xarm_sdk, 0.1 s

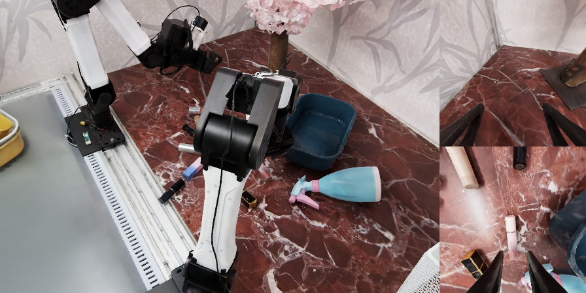R 295 -77 54, 7 15 -99, 98 -21 4, 39. L 379 353 90, 86 30 -40, 32 -95 -3, 93. Camera -127 -553 738, 36 59 -72, 85 -52 0
right.set_servo_cartesian([295.1, -77.3, 54.3, 177.6, -9.5, 78.5])
right.set_gripper_position(358)
left.set_servo_cartesian([378.9, 352.8, 89.9, -176.3, -66.3, 15.3])
left.set_gripper_position(850)

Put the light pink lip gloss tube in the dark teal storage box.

right.set_servo_cartesian([291.1, -76.5, 48.7, 180.8, -9.1, 80.6])
right.set_gripper_position(351)
